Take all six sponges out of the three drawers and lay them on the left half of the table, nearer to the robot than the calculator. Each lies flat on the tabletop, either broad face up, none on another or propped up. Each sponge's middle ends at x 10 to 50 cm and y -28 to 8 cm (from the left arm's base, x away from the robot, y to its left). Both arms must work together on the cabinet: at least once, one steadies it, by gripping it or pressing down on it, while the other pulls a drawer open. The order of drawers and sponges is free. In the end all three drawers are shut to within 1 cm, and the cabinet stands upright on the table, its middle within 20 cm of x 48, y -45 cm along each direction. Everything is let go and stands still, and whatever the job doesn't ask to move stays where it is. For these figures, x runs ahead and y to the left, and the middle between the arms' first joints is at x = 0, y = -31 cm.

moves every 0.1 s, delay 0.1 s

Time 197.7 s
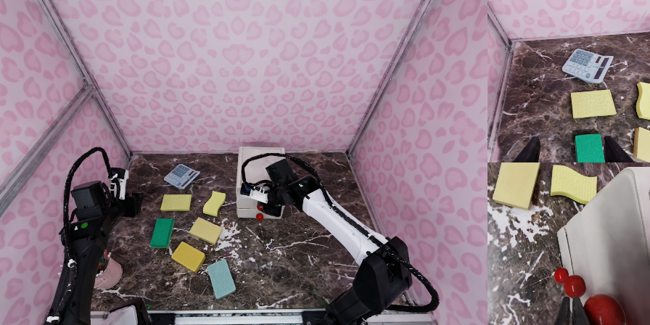C549 R513680357457584532520475595004 L406666357505558581600500494055

R502499492
R504494478
R506490464
R515478454501506501526
R520470448500512502526
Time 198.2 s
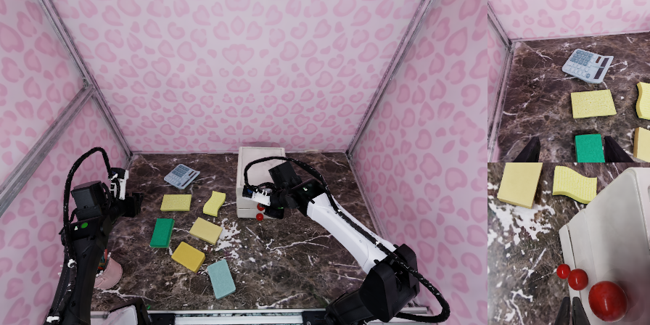C549 R515677352456583534521472594010 L406666357505558581600500494055

R526467451499519503540
R531468455497524503531
R524487469495519501519
R516502482494513499500
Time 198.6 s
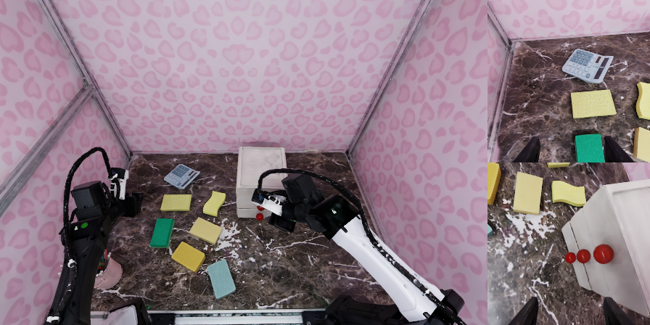C549 R522661338457577546538469587060 L406666357505558581600500494055

R508510492494507497500
R504510495495504497500
R502509495496502498500
R500507495497501498500
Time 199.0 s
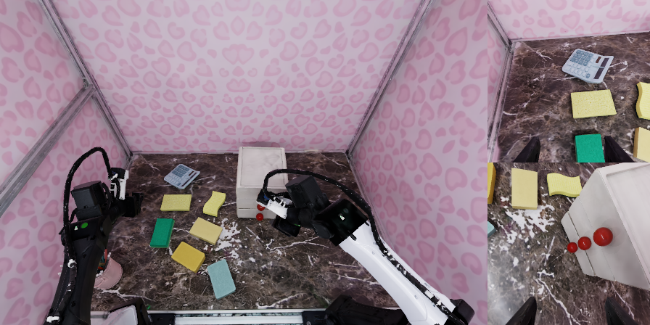C549 R524662337460580546543472586060 L406666357505558581600500494055

R500506496
R500505497
R501504499
R500504499
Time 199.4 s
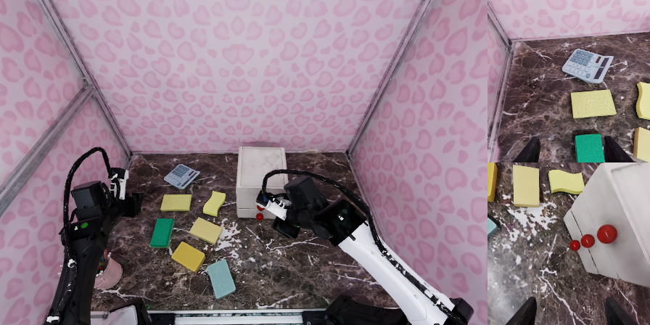C549 R524663336461580545543473586060 L406666357505558581600500494055

R500503500
R500503500
R500502500
hold
hold
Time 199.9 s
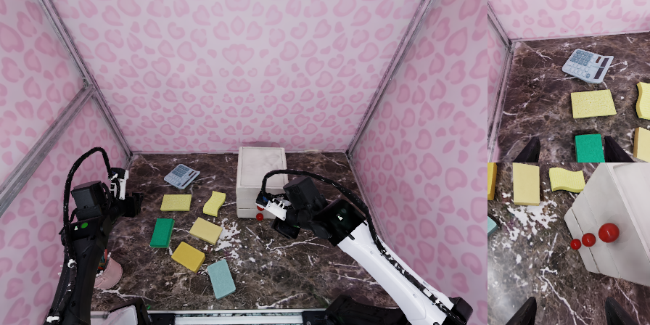C549 R524663336462581545543473586060 L406666357505558581600500494055

hold
hold
hold
hold
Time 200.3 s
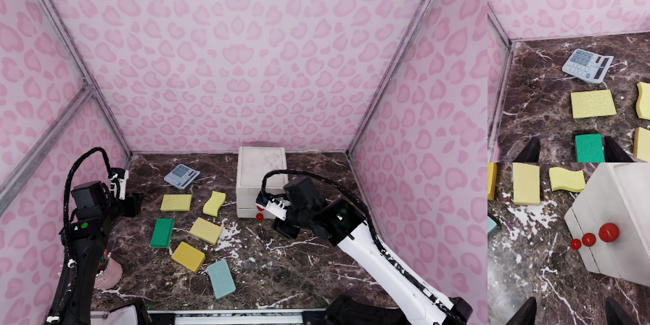C549 R524663336462581545543473586060 L406666357505558581600500494055

hold
hold
hold
hold
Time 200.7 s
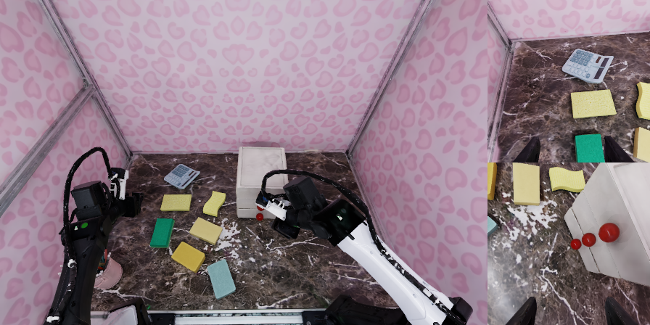C549 R524663336462581545543473586060 L406666357505558581600500494055

hold
hold
hold
hold
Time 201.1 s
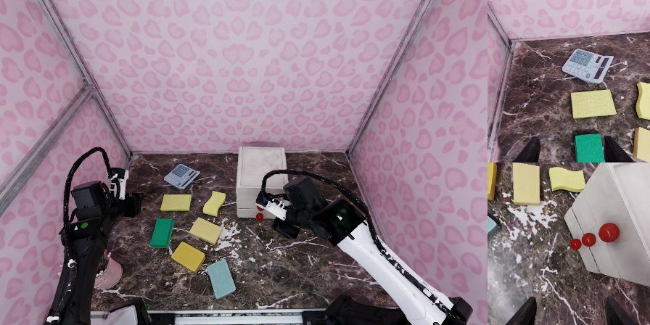C549 R524663336462581545543473586060 L406666357505558581600500494055

done
